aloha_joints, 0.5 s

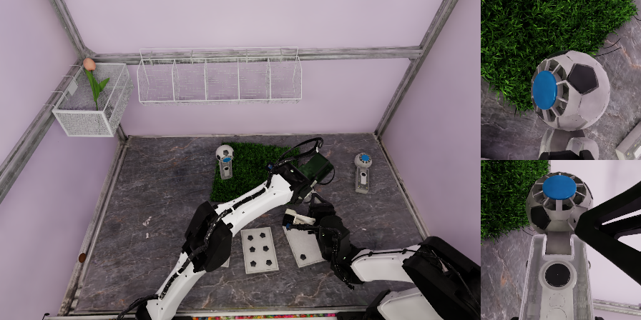R joints 37 82 15 52 34 -80, 333 -176 115, 98 3 -21, 21 -3 98, 47. L joints -56 133 127 -54 -22 -99, 379 -126 139, 57 -17 -80, 59 -59 55, 17. Camera -120 67 878, 64 -1 -77, -2 -100 -1
[-0.969, 2.327, 2.225, -0.938, -0.389, -1.726, 0.19, 0.646, 1.436, 0.266, 0.914, 0.588, -1.393, 0.50]

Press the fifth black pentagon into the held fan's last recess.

[-0.959, 2.343, 2.234, -0.912, -0.386, -1.713, 0.12, 0.646, 1.436, 0.266, 0.914, 0.588, -1.393, 0.01]
